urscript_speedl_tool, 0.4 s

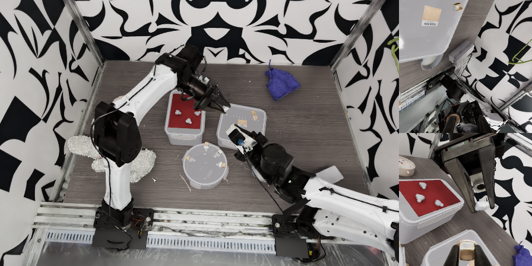R 107 631 350, -48 16 86, 71 -51 49, 13. L 75 616 424, 82 48 -30, 56 -76 32, 20. Camera 843, -1 88 47, 100 1 0

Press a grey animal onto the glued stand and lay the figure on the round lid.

speedl(in_tool([-0.001, 0.001, -0.002, 0.01, -0.01, 0.00]), a=5) # right
rq_move(255) # right
speedl(in_tool([-0.008, 0.004, 0.011, 0.01, 0.00, 0.03]), a=5) # left
rq_move(255) # left
